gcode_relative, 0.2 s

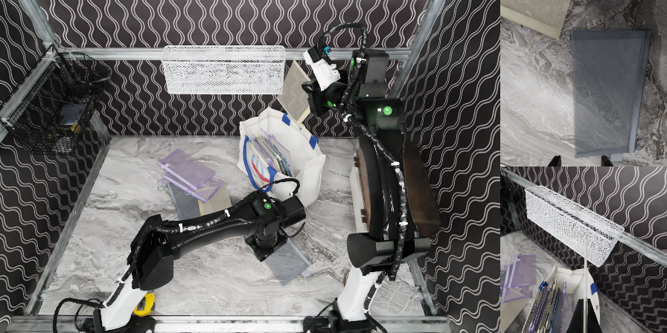R 463 -197 470, 81 48 -33, 56 -80 21, 2. L 197 -109 94, 4 -9 -99, 57 -81 10, 40. Camera -129 -55 885, 63 0 -78, 0 -100 0

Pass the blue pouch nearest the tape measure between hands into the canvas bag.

T1 G91 G1 X0.0 Y0.0 Z0.0 A0.0 B0.0 C0.0 S0.0
T2 G91 G1 X0.1 Y0.3 Z-0.4
